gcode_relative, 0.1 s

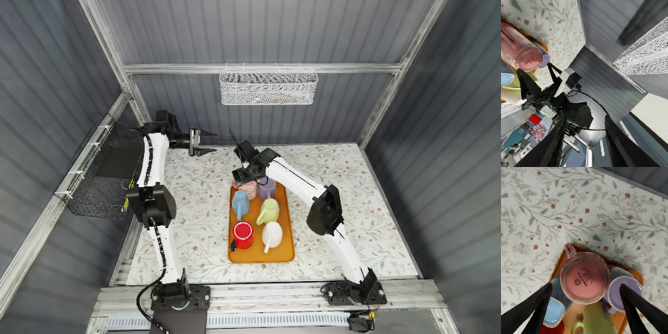R 433 63 149, 42 18 -89, 40 -92 0, 91. L 467 194 323, 20 -94 -29, 63 -11 77, 50. Camera -124 61 901, 63 -1 -78, -2 -100 -1

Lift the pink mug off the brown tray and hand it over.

T1 G91 G1 X1.1 Y0.5 Z-6.6
T2 G91 G1 X0.0 Y0.0 Z0.0 A0.0 B-0.2 C0.0 S49.6
